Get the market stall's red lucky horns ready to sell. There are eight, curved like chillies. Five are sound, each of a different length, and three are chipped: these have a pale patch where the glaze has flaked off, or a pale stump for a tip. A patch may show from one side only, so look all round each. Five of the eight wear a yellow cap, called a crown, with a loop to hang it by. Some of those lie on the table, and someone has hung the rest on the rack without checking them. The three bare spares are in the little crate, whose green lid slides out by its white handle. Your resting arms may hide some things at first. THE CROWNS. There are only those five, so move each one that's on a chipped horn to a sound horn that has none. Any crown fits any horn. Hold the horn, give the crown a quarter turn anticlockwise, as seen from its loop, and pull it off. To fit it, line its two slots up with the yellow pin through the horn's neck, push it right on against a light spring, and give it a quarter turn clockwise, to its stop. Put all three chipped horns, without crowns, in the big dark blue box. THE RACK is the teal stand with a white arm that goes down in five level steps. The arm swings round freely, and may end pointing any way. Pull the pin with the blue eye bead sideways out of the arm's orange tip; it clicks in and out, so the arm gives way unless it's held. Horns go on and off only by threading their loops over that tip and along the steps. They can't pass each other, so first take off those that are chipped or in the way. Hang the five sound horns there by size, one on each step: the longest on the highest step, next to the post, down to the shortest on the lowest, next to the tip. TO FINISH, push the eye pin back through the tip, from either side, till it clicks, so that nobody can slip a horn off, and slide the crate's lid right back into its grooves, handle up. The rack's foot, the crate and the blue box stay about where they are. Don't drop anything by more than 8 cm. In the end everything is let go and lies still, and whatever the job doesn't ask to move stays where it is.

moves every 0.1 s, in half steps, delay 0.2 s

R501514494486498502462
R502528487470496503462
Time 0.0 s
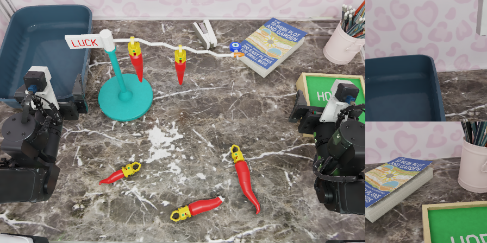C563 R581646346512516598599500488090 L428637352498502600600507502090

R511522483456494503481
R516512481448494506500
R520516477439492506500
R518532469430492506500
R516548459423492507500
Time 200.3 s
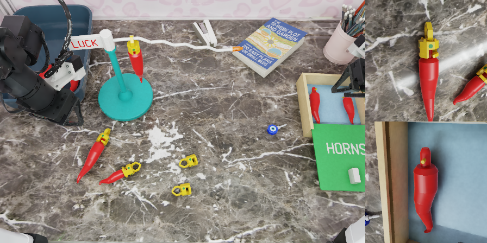C563 R599655353460591512591541499038 L438643326523597499591478464047

L499496479481500497500
L497498479484500497500
L499498475484500497500
L500498469484500497500
L503496468484500497500
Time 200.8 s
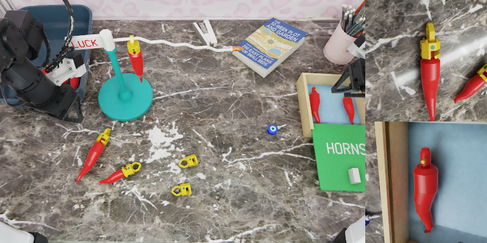C563 R599655353460591512591541499038 L437643328523597496590477464047

L503496468486500497500
L503496468486500497500
L503498468486500497500
L503498470486500497500
L502498479490500497500
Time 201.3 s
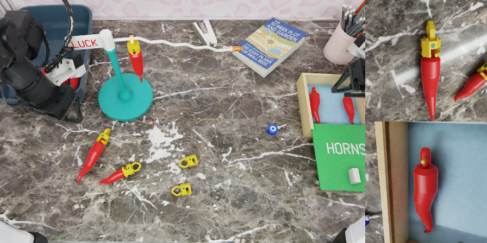C563 R599655353460591512591541499038 L437643327523597495590476465047

L501498485495500497500
L501500494
hold
hold
hold
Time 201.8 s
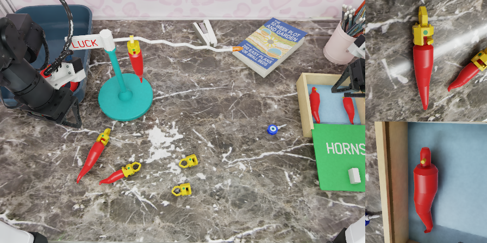C563 R599655353460591512591541499038 L437642324525596490590473466047

L503518508504498502500
L506536514506498501500
L513562513506498501500
L517580511
L520576514505498503500
L521574512504498502500
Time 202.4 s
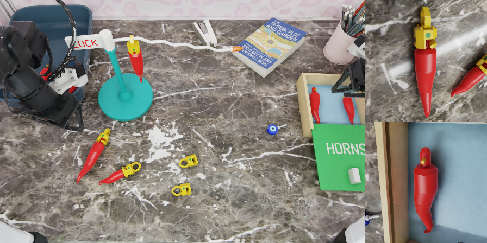C563 R599655353460591512591541499038 L438648323525596489590473466047

L521572512504498502500
L513556509
L514552507
L513548509504498502500
L513542506
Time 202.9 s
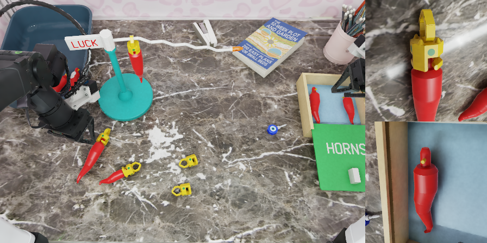C563 R599655353460591512591541499038 L441661322524596488590473466047

L512542504
L511538505
L513538502
L511536501
L509530500499498502500
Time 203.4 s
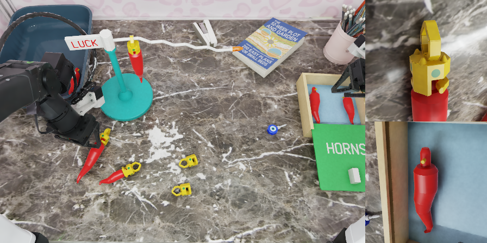C563 R599655353460591512591541499038 L442667322524596488590473466047

L508526497
L509526495496500503500
L509526491
L506524492
L505518494
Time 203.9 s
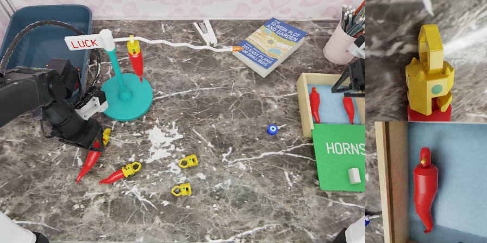C563 R599655353460591512591541499038 L443671321524596487590473466047

L504514497
L504512500
L503512499
L503512499
L504510497
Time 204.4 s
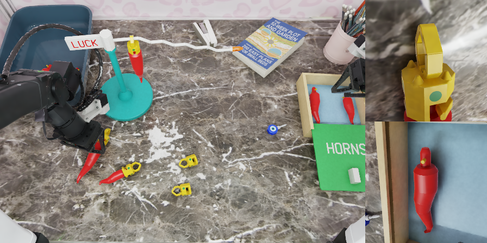C563 R599655353460591512591541499038 L444673320524596486590473466047

L501510498
L500506500
L499504502
hold
hold
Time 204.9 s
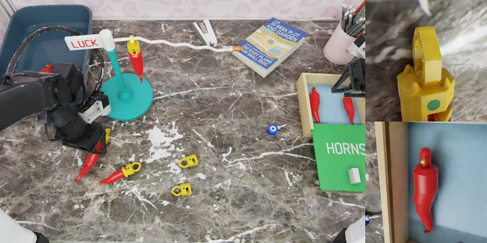C563 R599655353460591512591541499038 L444674320524596486590473466047

hold
hold
L498500499498500499460
L498500499498500499460
L498498499498500499472
